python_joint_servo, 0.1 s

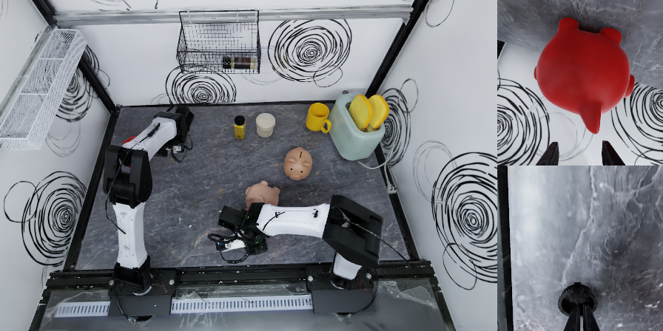R joints 67 99 56 -46 0 -34, 112 -39 33, 1 3 -100, 98 20 2, 5. L joints -14 128 103 -66 -58 66, 450 341 127, 19 82 -54, -95 1 -32, 36. Camera -109 -23 915, 51 -1 -86, -3 -100 0
right.servo_j([1.172, 1.719, 0.978, -0.801, 0.006, -0.601])
right.gripper.move(0.005)
left.servo_j([-0.241, 2.239, 1.803, -1.154, -1.015, 1.159])
left.gripper.move(0.036)

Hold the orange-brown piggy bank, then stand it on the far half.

right.servo_j([1.152, 1.668, 1.103, -0.937, 0.069, -0.551])
left.servo_j([-0.256, 2.172, 1.771, -1.165, -0.906, 1.126])
